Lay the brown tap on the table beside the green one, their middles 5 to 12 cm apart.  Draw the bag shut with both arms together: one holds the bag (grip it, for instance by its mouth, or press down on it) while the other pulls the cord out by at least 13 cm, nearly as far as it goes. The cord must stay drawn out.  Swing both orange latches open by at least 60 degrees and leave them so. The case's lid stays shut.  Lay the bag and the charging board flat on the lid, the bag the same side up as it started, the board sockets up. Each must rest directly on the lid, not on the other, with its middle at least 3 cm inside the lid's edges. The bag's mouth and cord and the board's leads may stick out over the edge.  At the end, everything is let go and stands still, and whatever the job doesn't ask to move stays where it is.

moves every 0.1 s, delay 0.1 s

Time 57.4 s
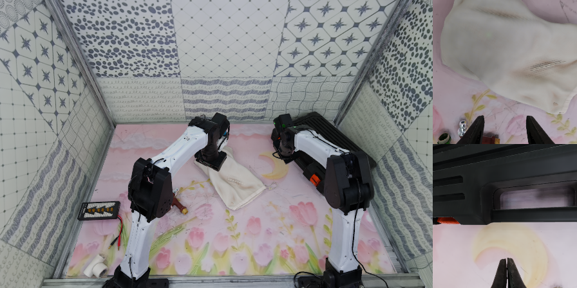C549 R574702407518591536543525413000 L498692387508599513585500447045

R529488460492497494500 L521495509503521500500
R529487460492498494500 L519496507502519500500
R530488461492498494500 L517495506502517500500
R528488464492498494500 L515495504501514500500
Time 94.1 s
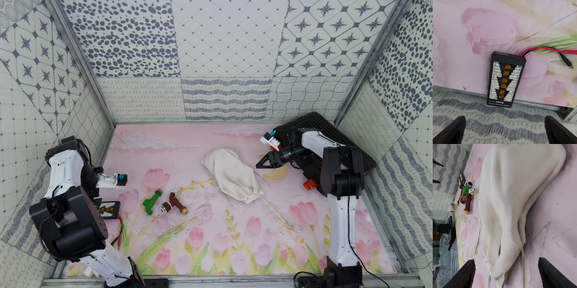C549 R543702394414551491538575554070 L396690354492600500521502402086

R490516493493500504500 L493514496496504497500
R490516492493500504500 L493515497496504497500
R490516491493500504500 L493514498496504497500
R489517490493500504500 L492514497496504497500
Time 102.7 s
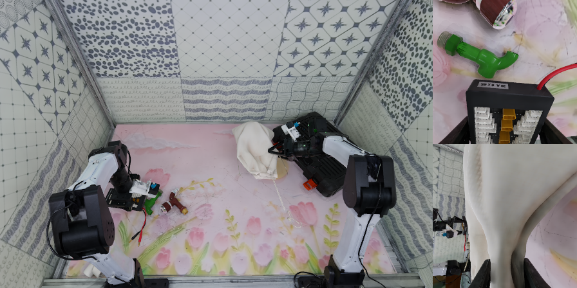C549 R554685400415547524551582523033 L425700355502600495495495400070

R526483513507512497490 L529491500503502502490
R531484515508514496490 L528491500503502502490
R534484517509515495490 L529492500503502502490
R539485518508517495490 L538492500503503502490
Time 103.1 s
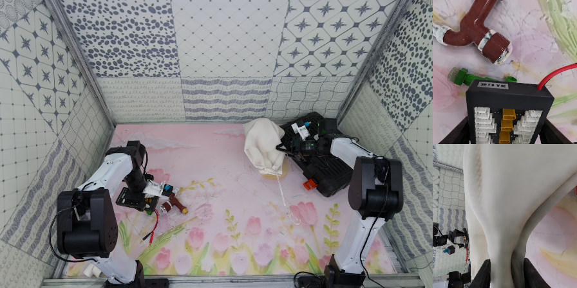C549 R562684402418547533554583515033 L436700355501600495489495401070

R529484515509513495490 L528492500503502502490
R532484517509514495490 L527492501503501501490
R535485517509515495490 L529493503503501501490
R540485519509517495490 L538493504503504501490
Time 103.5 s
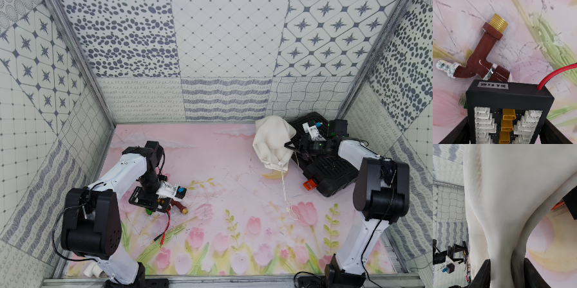C549 R571684405424548543556583507033 L447700354500600494483495402070

R531484516509514495490 L530493505503503501490
R535483517510515494490 L529493507504502501490
R537482518510516493490 L531493507504502501490
R542482520510517493490 L540493508504503501490
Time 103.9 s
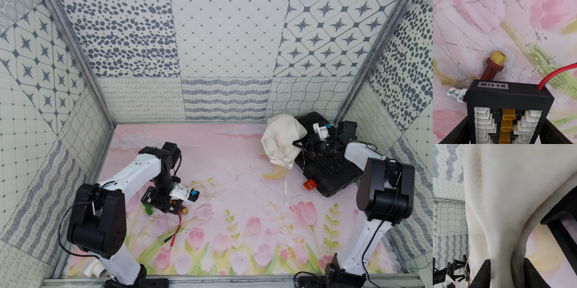C549 R580685408430549552556583499033 L458700354500600494476494403070

R532481517510514493490 L531493508504502501490
R536481518510515493490 L530493508504502501490
R539482519509516493490 L532493508504502501490
R544483520509518493490 L540492509504504500490
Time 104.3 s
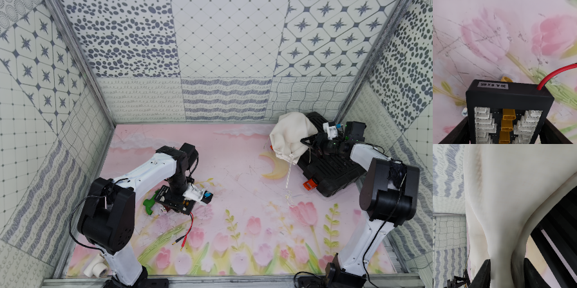C549 R588685411436549559557582492033 L468701354499600494471494405070

R536483518509515493490 L531493506503503500490
R539484519509516492490 L529493505503502501490
R540485521509517492490 L532493505503503501490
R546486523509519492490 L540493507503504501490
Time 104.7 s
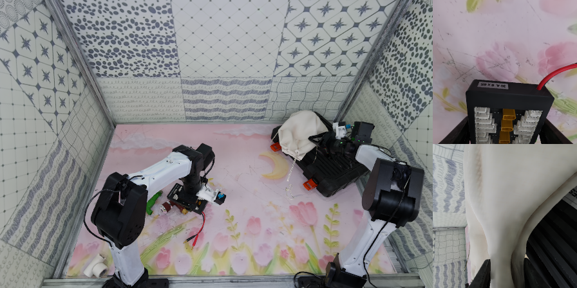C549 R598685414445550567555582484033 L481701355499600495464495407070

R538486521509516492490 L532493504503503500490
R534494519509514492490 L530493504502503501490
R527501518508511492490 L532492503502503501490
R526507517508510492490 L540492506502505500490
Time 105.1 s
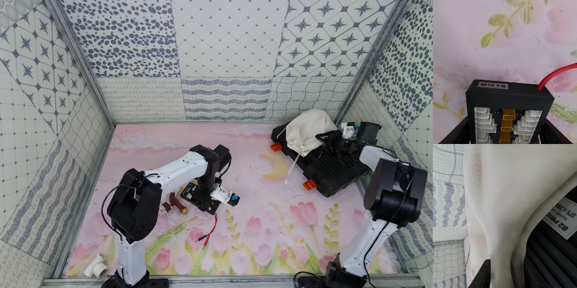C549 R605685416454550573554581478033 L492702355499600496458496409070

R522506514507508493490 L531493502502504500490
R517506511507507493490 L529494501502504501490
R516506510508506493490 L531493501501504501490
R515507509508505492490 L540493503502505501490
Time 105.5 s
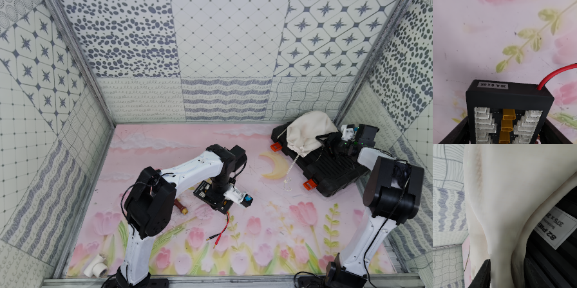C549 R607689418456550574553581477033 L504702356499600496453496412070

R515504510508505492490 L531494501502504501490
R514504508506505493490 L528500499501504501490
R513505506505505493490 L527505500501504502490
R513505506505505494490 L528506503502504501490
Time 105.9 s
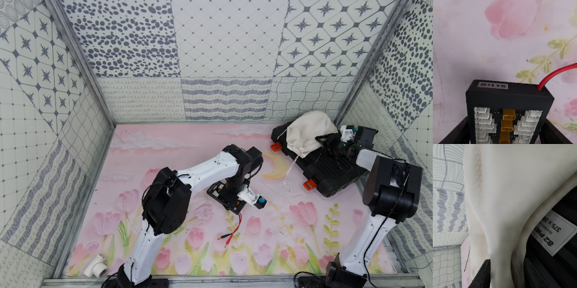C549 R607691419457549576554581479033 L515703356498600497447496415070

R513505505505505494490 L521514502
R513504505504505494490 L511516500
R512503504503505494490 L507516503
R512503504503505494490 L504513505
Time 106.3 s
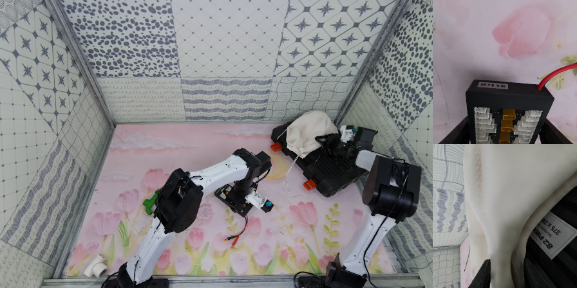C549 R608691419457548577555581480033 L521709356497600496444495417070

R512503504503505494490 L503513504
R512503504503505495490 L503512504
R510501503502504496490 L503511504
R508500503502503497490 L503511504
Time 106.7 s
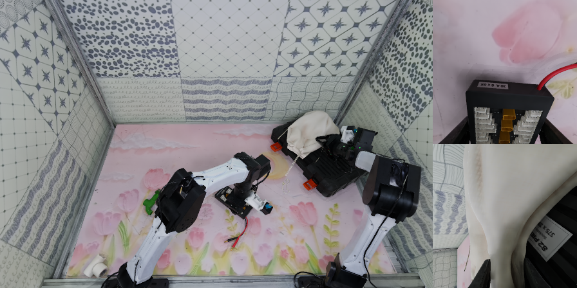C549 R609692420460548578557580480033 L522713356497600496444496417070

R504499502 L502510504
R501498501 L501507504
R499497501 L501507504
R498497501 L501507504
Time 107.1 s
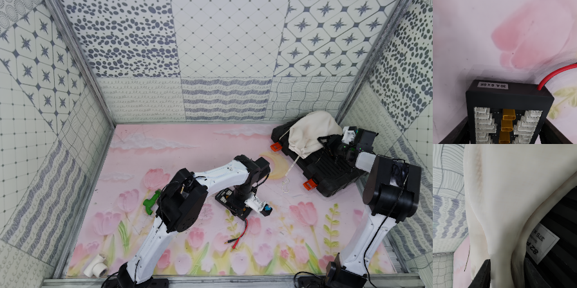C549 R611693420463548579558579479033 L522716356498600496444496417070

R498497501 L501507504
R498497501 L501505503
R498497501 L501502504
R498497501 L500500503
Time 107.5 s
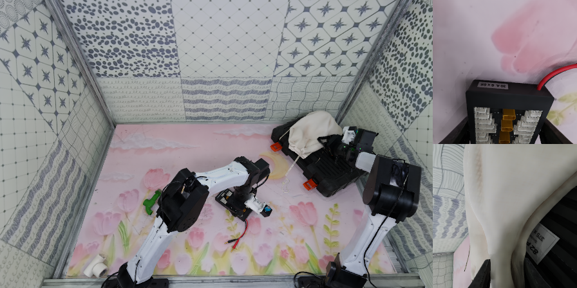C549 R611693420463548579558579479033 L522718356498600497444496417070

R499497501 L500500503
R499497501 L500500503
R500497501 L500500503
R499497501 L500500503
R499497500 L500500502
R499497500
R500498500
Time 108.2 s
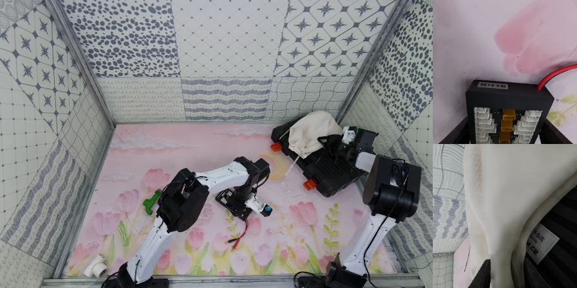C549 R611693420463548580558579479033 L522718356498600497444497417070

R500497500
R499498500
R499498500
R499498500
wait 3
R500499500500500500531 L499500501500500500518
R500499500500500500531 L499500500500500500518
R500499500500500500526 L499500500500500500516
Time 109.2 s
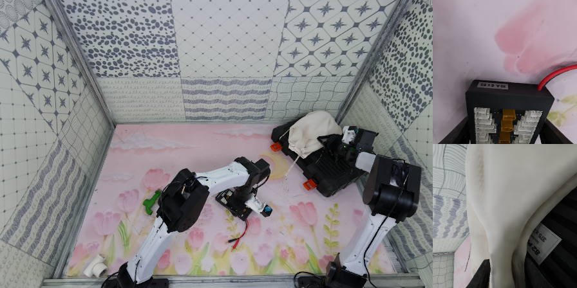C549 R611692421463547580558579481049 L522719357497600499445498417078

R501504497497501500500 L501498498
R501506496496501501500 L502496498
R500506496496501501500 L502496498
R500506497496501501500 L502496498
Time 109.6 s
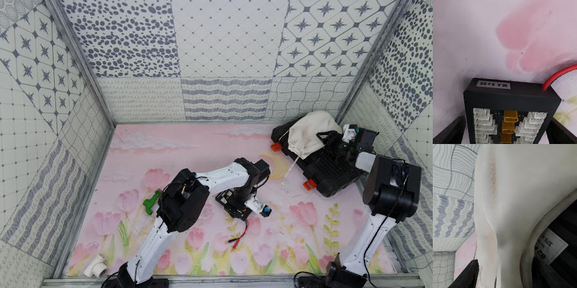C549 R611691421462545581558579483062 L522719357496600500445498417086

R500505497496501500500 L502497498
R501504498 L502497498
R505502492 L502490499
R508501485 L501483499
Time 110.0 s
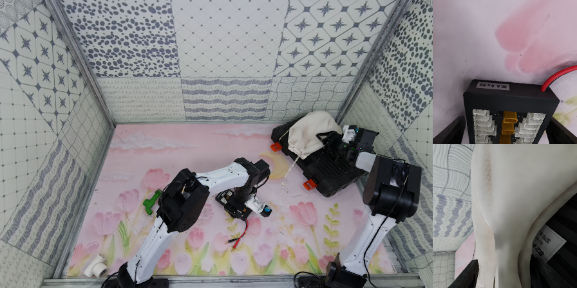C549 R611691421462547580558579481062 L522719357497600499445498417086

R510498478 L501470500
R512496472 L500459500
R509496475 L499458500
R505481475500491495500 L493449499
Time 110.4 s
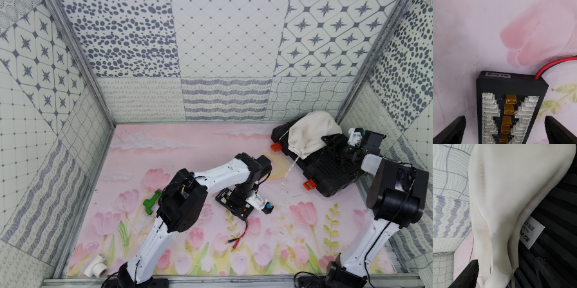C549 R615690415465548580558578478062 L523713358497600498445497417086

R502466474499485491500 L486442497
R490461473499480487500 L477446497500492499500
R479460473500477485500 L471454497500485498500
R462480471498477487500 L465470497500480498500
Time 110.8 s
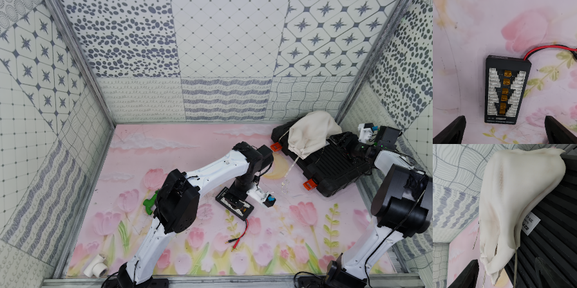C549 R618679408462552577568572485062 L521699357499600499447498415086

R452499472495479489500 L463484498499478498500
R449510476494481491500 L468493498499480498500
R451513477495483491500 L473495502501480497500
R455513477495485490500 L475494504503480495500
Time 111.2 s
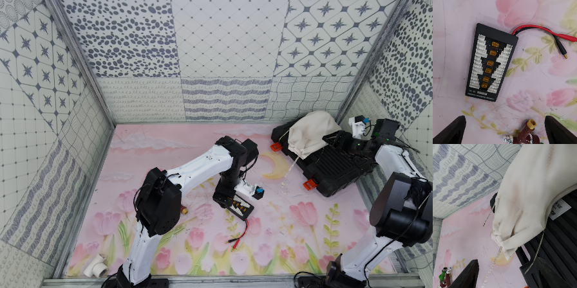C549 R605673402455558568578562500062 L509694356499600496465496407086

R458512478496487489500 L476492504504481495500
R458510479497487489500 L475491505504481495500
R458510479497487489500 L475491506504480494500
R461510480496487489500 L475493505504481495500
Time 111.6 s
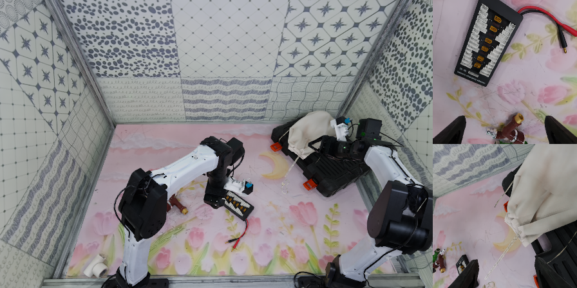C549 R591673396452564560584553511062 L500693356501600497483497402086

R461511480496487488500 L474494505504480495500
R460512480496487488500 L475494505504481495500
R461512479496488488500 L475495505504481495500
R462512479496488488500 L474494505504481495500
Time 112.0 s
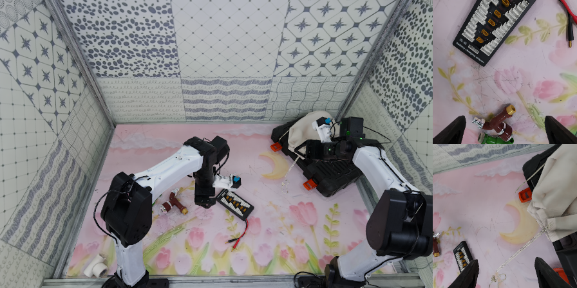C549 R577673391451570552587543523062 L491692356504600498502498400086

R463512479496488488500 L474494505503480496500
R464512480496488489500 L474494505503481496500
R463512480496488488500 L474495505503481496500
R463510480497489488500 L472496503503481496500
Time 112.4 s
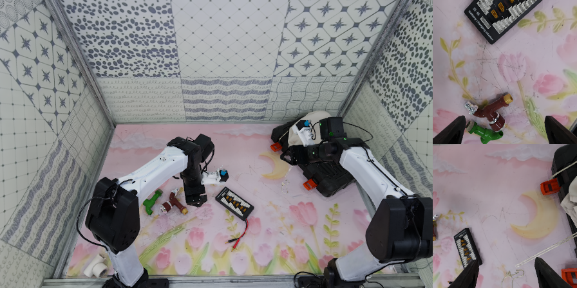C549 R563674385452576544587534536062 L482691357507600500521499402086

R464508482498489488500 L473496503504482496500
R465507483498489488500 L473496504504481496500
R466507485499489488500 L473496504504481496500
R467509486499489488500 L474496504503482497500
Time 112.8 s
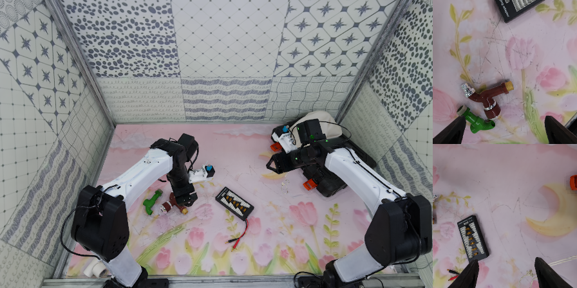C549 R550676378456582535584525547062 L472690356509600502539498408086

R467515486498489487500 L474496504503482497500
R466521485497489487500 L474496504503482497500
R467524486496489487500 L474497503503482497500
R468526485497489487500 L477497503503484497500
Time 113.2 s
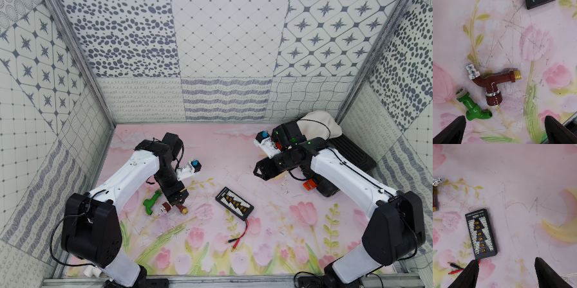C549 R538678373460587530579516559062 L463689357510599504556498417086

R469525486497489487500 L481498503503487497500
R471524486498490487500 L484498503503489498500
R479520491498493490500 L489499502503492498500
R483519493498495491500 L493499502503494499500
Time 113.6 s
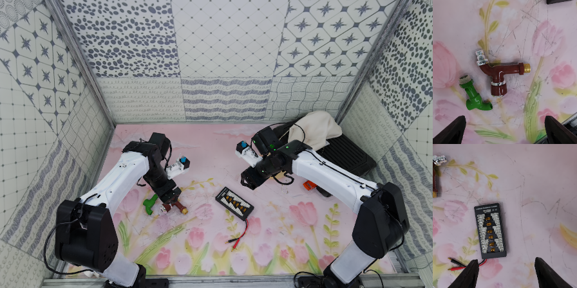C549 R527683367467591524572508569062 L457688357511599506566497425086

R486517495498496492500 L495499502503496499500
R485517494498495493500 L495499503503496499500
R486517493498495493500 L495499503503497499500
R489516494498496494500 L496499503503497500500
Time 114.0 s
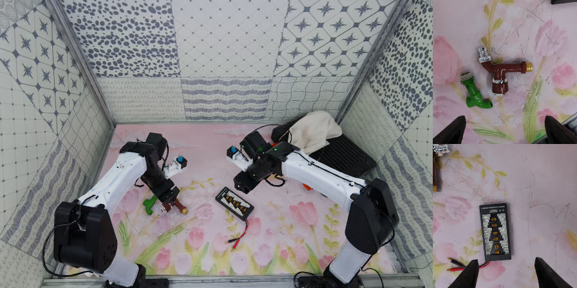C549 R522685365471593522568504573062 L455688357512599506569496428086

R491514496498497495500 L497499503504498500500
R494513497498498496500 L497499502504498500500
R493513497498498496500 L497499502503498500500
R492514496498498495500 L497499503503498500500
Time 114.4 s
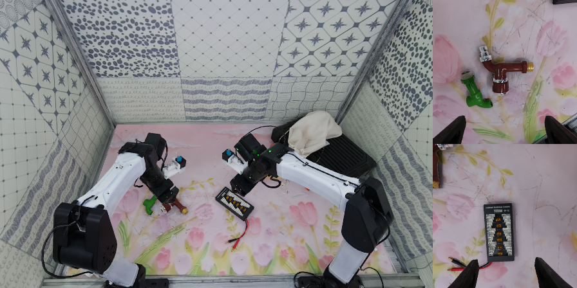C549 R520686364472594521566503575062 L455688357512599507570496428086

R490514496497497495500 L498499503503498500500
R492514496497497495500 L499500502
R495513497497498496500
R498512497498499497500
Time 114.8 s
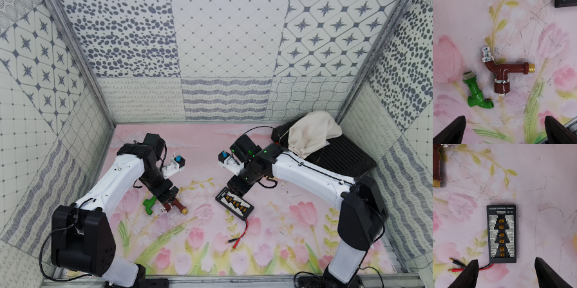C549 R518687363474594520564501577062 L455688357512599509571498430086

R498511498498500497500
R498511498498500497500
R498511498498500497500
R498510498
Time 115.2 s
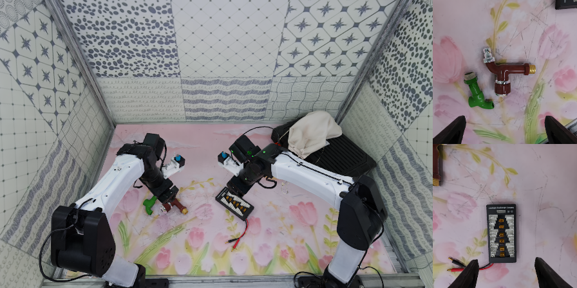C549 R518688363475595520564501577062 L455688358512599510571498430086

R499506499
R499502500
hold
hold
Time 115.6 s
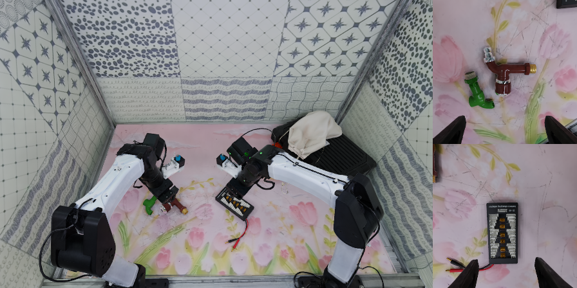C549 R518690362477596518563501577062 L455688358512599510571498430086

hold
hold
hold
hold
hold
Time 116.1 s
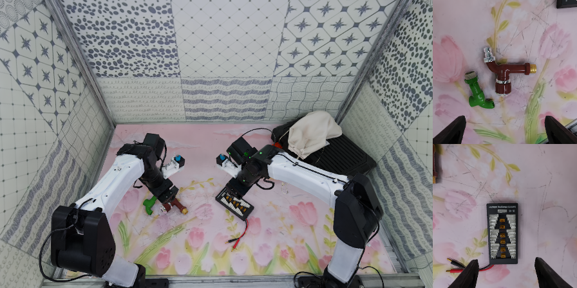C549 R517690363477596518564501577062 L455688358512599510571498430086

R500509499500500501525
R500517498500500501525
R501532496500500500513
R501543494
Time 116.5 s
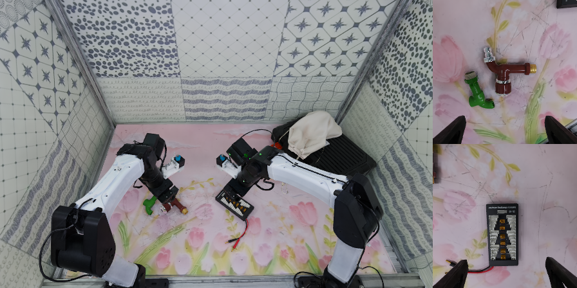C549 R518692362477595518564501577086 L455688358512599510571498430086

R500541496
R498537499501501502500
R497530503502501503500
R496526503503501503500
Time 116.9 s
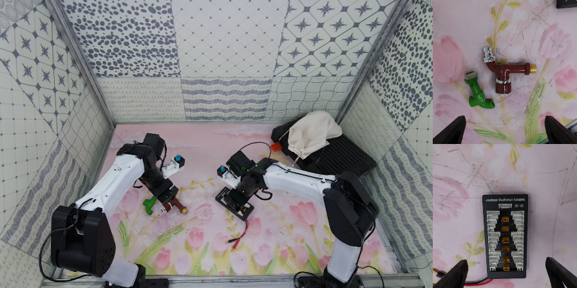C549 R519705360479596516564501577087 L455688358512599510571498430086

R497522502502501502500
R498519501
R499517501
R500516501
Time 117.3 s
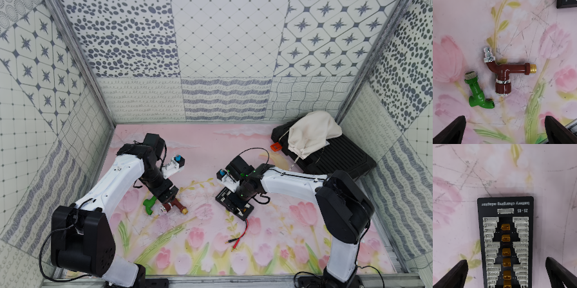C549 R518711360477596518565501576087 L455688358512599510571498430086

R501516500
R502515499
R502512498
R502512498
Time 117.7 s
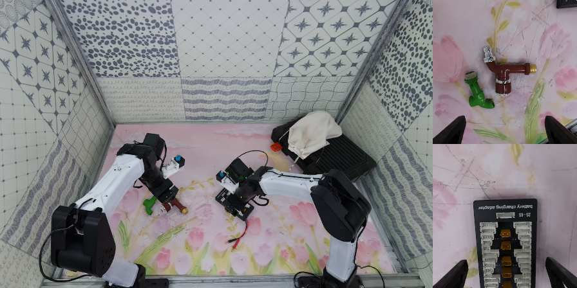C549 R517714361477596518565501576087 L454688358512599510571498430086

R502512499
R503511498
R504510497
R503507497
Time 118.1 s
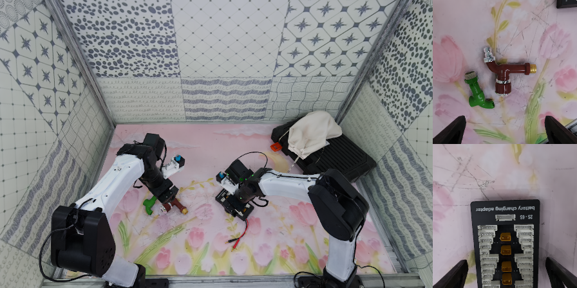C549 R517716361477595518565501576087 L454688358512599510571498430086

R503506498
R503506497
R503506497
R503506497
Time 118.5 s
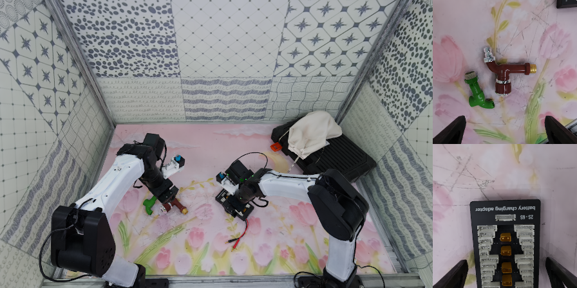C549 R517716361476595519565501576087 L454688358512599510571498430086

R502503499
hold
hold
hold
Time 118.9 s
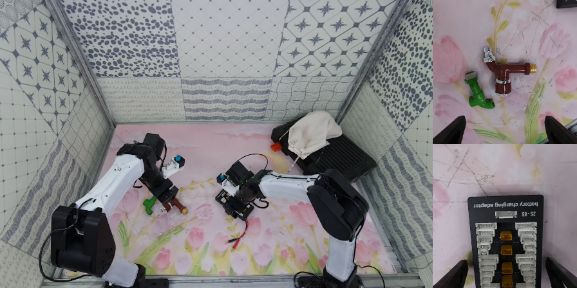C549 R518717360477595518565501576087 L454688358512599510571498430086

hold
hold
R501500500500500500460
R501500500500500500460
R501500500500500500460
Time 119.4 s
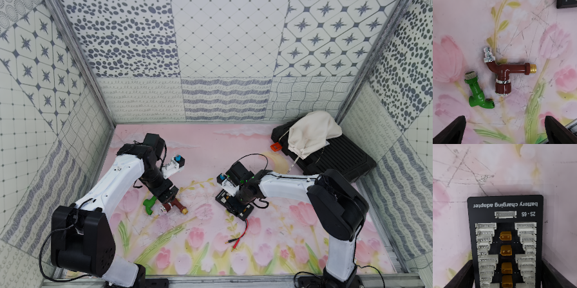C549 R518717360477595518565501576068 L454688358512599510571498430086

R501500500500500500460
R501500500500500500460
R501500500500500500460
hold
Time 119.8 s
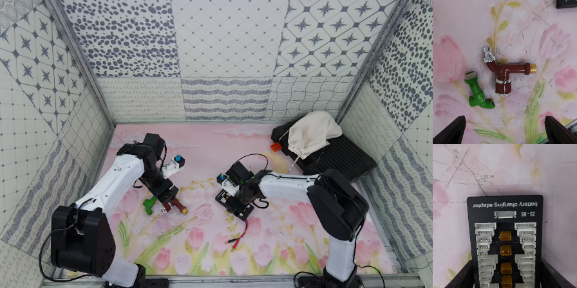C549 R518717360477595519565501576067 L454688358512599510571498430086

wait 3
R500489499
R500479498
R501458497
R500436497
R497419500
R496411501503500503490
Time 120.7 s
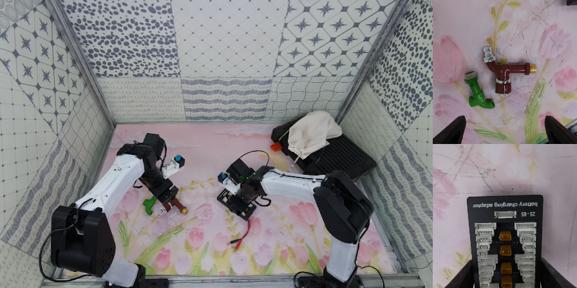C549 R519710359479596516565501576067 L454688358512599510571498430086

R510418499
R525428497500502500490
R539448498499504499490
R546462502499505499490
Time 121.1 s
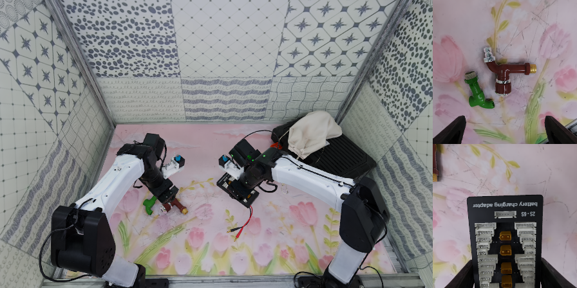C549 R519689361476595519565501576067 L454688358512599510571498430086

R546472504500505500490
R530478501
R529482500501501501490
R531485501501501502490
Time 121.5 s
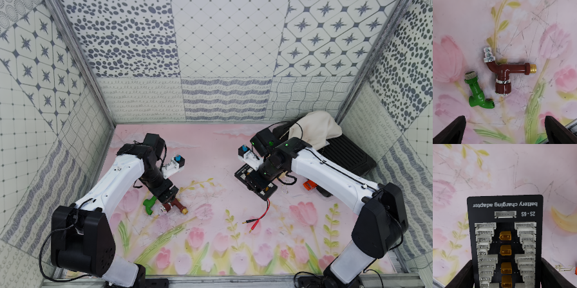C549 R535682364481596521573500569067 L454688358512599510571498430086

R538486503501502502490
R530485503
R528484504502500502490
R529485504502500503490
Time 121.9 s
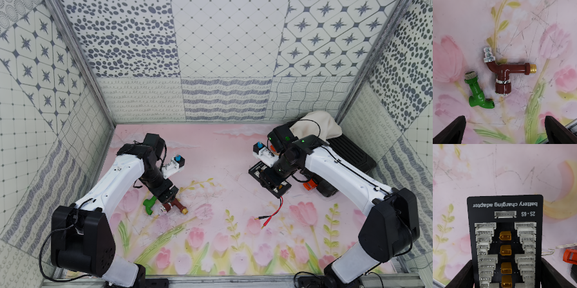C549 R547681366483596521577500564067 L454688358512599510571498430086

R535485504502501503490
R529486503502501502490
R527485503502500502490
R527486503502500503490
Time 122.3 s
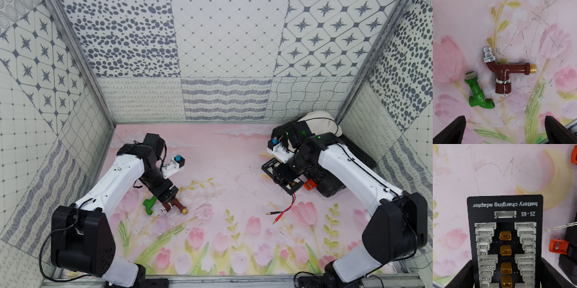C549 R559680368484596521580500560067 L454688358512599510571498430086

R534485506502501503490
R527484505503500503490
R525484506503499502490
R526484509504499503490
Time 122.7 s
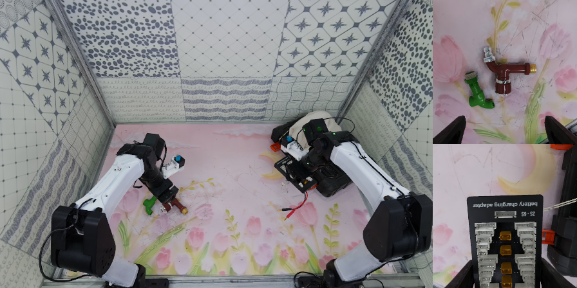C549 R571681370485597521583501556067 L454688358512599510571498430086

R532483512504501503490
R525484512504501502490
R523487514504500502490
R524491516503499502490
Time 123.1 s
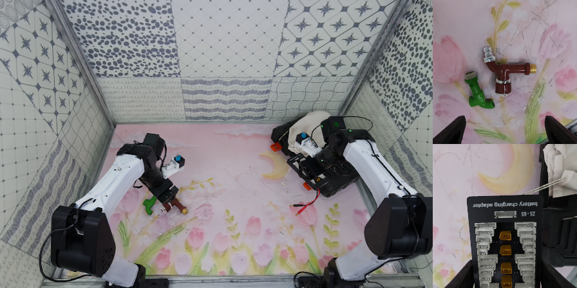C549 R582679373486596523586500551067 L454688358512599510571498430086

R531492519502501503490
R525491516503501502490
R523491517503500502490
R524492519503500502490
